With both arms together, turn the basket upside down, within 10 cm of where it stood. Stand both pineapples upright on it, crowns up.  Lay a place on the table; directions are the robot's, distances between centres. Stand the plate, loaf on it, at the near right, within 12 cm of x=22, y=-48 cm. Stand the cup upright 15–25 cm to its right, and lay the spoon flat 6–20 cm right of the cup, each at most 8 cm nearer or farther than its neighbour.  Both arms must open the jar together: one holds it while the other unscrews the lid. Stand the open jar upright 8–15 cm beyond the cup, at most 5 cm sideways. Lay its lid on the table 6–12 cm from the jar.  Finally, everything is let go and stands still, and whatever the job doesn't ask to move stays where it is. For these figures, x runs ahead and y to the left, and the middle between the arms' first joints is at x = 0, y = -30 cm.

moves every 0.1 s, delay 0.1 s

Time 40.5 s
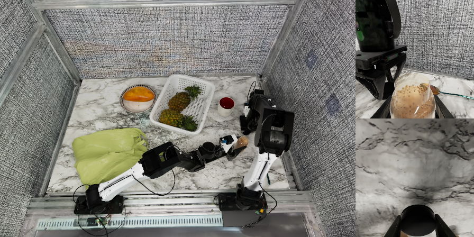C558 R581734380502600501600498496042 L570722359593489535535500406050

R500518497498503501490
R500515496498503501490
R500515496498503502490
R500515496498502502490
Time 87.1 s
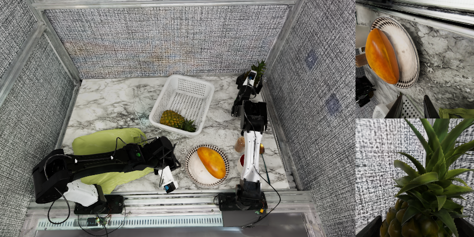C558 R600715460548487587587500452092 L493714326559580512422560482027

hold
hold
hold
R500498499
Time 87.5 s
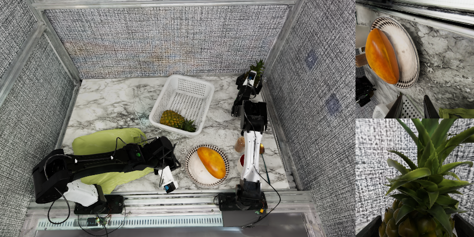C558 R600716460548489587587499451092 L493714326559580512422560482027

R500498499
R500498499
R500497500
R500496500
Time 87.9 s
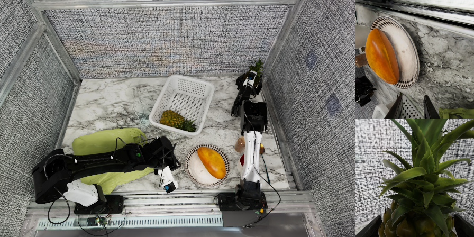C558 R600716460548489587587499451092 L493714326559580512422560482027

R500496500
R500496500
R500496500
R500496500
R500497500
R500496500
R500497500
R500497500
R500497500
R500497500
R500497500
R496493494502500500500 L501496513497495501540
R494489488 L501492525493490503540
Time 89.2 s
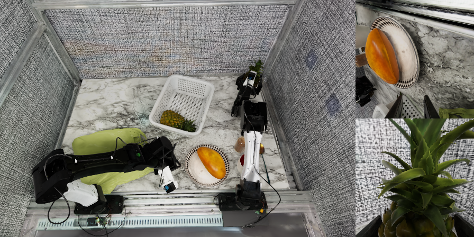C558 R600716460548489587587499451092 L493714326559580512422560482037

R489485479 L504485543488483503540
R487480473503501500500 L505485550484480504527
R480477466 L505485555480476505517
R474476462502500500500 L504485557478474505500
